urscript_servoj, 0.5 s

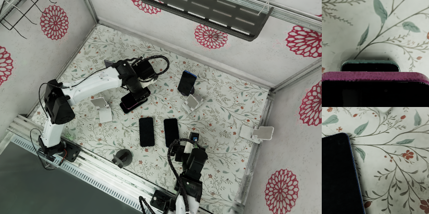R joints 4 60 22 -12 -12 -4, 272 -246 79, 64 26 -73, 27 -96 -10, 92. L joints -31 132 115 -68 0 -1, 404 64 77, 9 -5 -99, -50 -86 -1, 72. Camera 161 -170 853, 27 13 -95, 43 -90 0
servoj([0.0783, 1.0444, 0.3873, -0.2126, -0.2141, -0.0672]) # right
rq_move(3) # right
servoj([-0.5373, 2.3028, 2.0076, -1.1799, -0.0087, -0.0170]) # left
rq_move(59) # left

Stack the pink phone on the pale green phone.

rq_move(2) # right
servoj([-0.5266, 2.3583, 2.0253, -1.2728, -0.0034, 0.0009]) # left
rq_move(102) # left
